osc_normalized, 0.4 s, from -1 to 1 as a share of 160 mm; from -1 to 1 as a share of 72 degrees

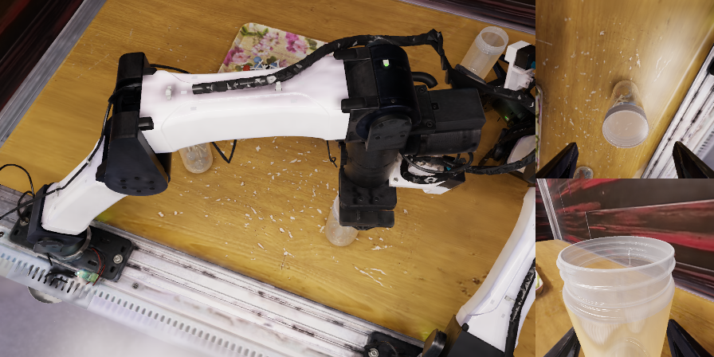R 577 -267 44, 70 71 0, 71 -70 -1, 77. L 175 -119 162, 3 -9 -99, -96 -29 0, 81. Camera -97 -81 735, 40 15 -91, 34 -94 0

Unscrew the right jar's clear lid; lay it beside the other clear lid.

[-0.117, -0.113, 0.088, -0.015, 0.018, 0.002, -0.68, 0.002, -0.002, -0.145, 0.038, 0.011, -0.069, -0.63]
